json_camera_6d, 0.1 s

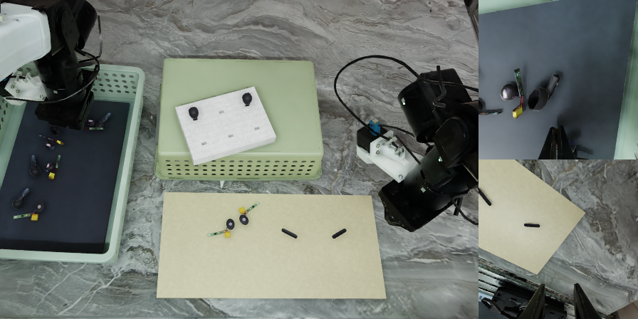R 232 76 640, -6 44 90, 83 -48 29, 30. L -284 -65 771, -14 46 88, 16 -86 48, 3. Camera 712, 6 -44 -90
{"right": {"position": [0.232, 0.076, 0.640], "rotation": [-0.557, -0.759, 0.337, 0.829, -0.479, 0.290], "gripper": 0.030}, "left": {"position": [-0.284, -0.065, 0.771], "rotation": [-0.977, -0.209, -0.050, 0.160, -0.862, 0.481], "gripper": 0.003}}

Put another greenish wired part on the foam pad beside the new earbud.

{"right": {"position": [0.232, 0.076, 0.640], "rotation": [-0.557, -0.759, 0.337, 0.828, -0.479, 0.290], "gripper": 0.030}, "left": {"position": [-0.283, -0.064, 0.768], "rotation": [-0.980, -0.192, -0.048, 0.146, -0.863, 0.484], "gripper": 0.000}}
